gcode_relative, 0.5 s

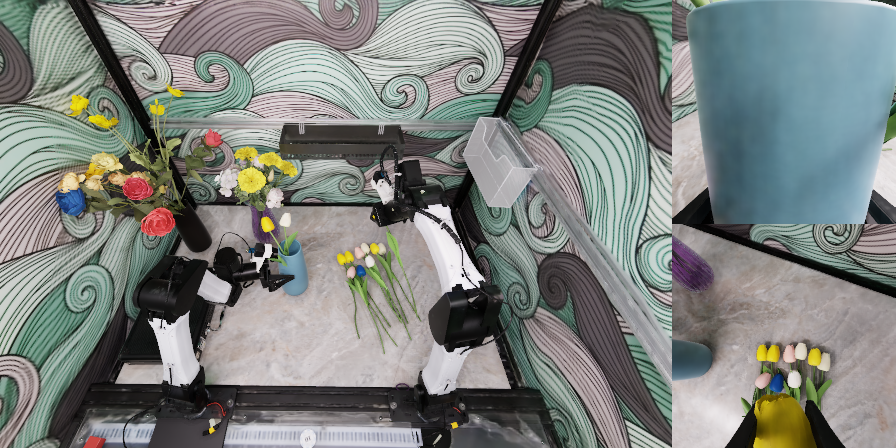R 438 -181 272, 51 35 -79, 44 -89 -11, 30. L 357 88 127, 22 -98 -2, -98 -22 2, 86. Camera -128 -65 886, 66 1 -75, 1 -100 0

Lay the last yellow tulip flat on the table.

T1 G91 G1 X7.8 Y-27.9 Z-46.0 A-4.4 B5.7 C-3.3 S19.4
T2 G91 G1 X0.0 Y0.0 Z0.0 A0.0 B0.0 C0.0 S70.1
